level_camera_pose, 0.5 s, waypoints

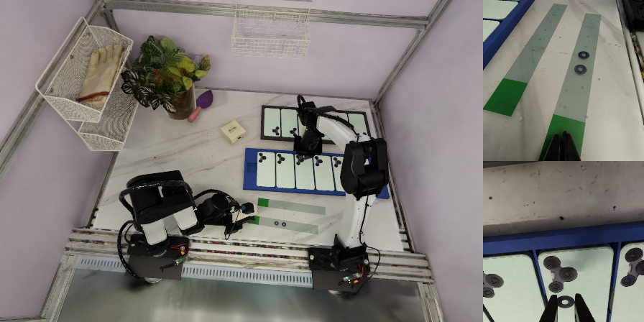R 263 866 513, 0 100 -1, 99 -1 -15, 13. L 57 906 272, 87 49 10, 11 1 -99, 3. Camera 919, 2 87 49, 100 -2 0
R566717378500600499599499485013 L514726318587549510511501401003

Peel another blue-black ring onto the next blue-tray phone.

R566715379499600500599501485007 L513728318585552509511500401004
